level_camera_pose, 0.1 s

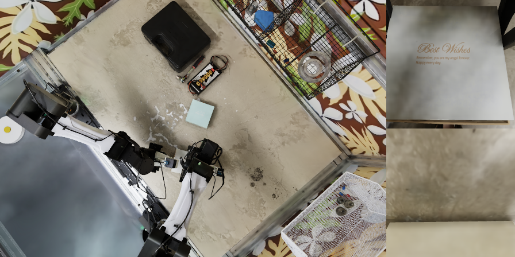R -11 901 -61, -17 99 3, -24 -1 -97, 91. L -92 900 -46, 68 72 -16, -23 1 -97, 12. Camera 924, 0 100 9, 100 0 0
R497725235483599503476499403091 L477725239568572484477501403012

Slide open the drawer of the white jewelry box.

R497725235483599503476499403088 L468724241568572485478500403010
